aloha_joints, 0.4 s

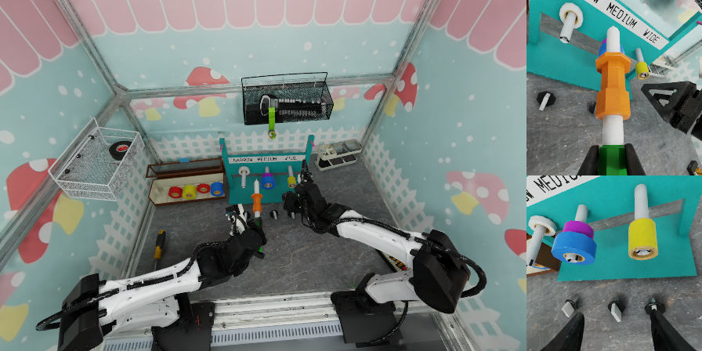R joints 38 79 50 -8 14 39, 343 -94 175, 75 27 -60, 3 -92 -38, 57. L joints -68 65 40 -6 -40 -57, 230 44 214, 85 -34 -40, -8 -84 54, 21. Camera -96 34 852, 64 -3 -77, -7 -100 -1
[-1.183, 1.138, 0.704, -0.104, -0.706, -0.997, 0.22, 0.664, 1.382, 0.867, -0.147, 0.238, 0.679, 0.61]

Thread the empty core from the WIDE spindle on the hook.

[-0.832, 0.745, 0.710, -0.588, -0.472, -0.673, 0.00, 0.750, 1.540, 0.601, 0.662, 0.660, 0.345, 0.62]
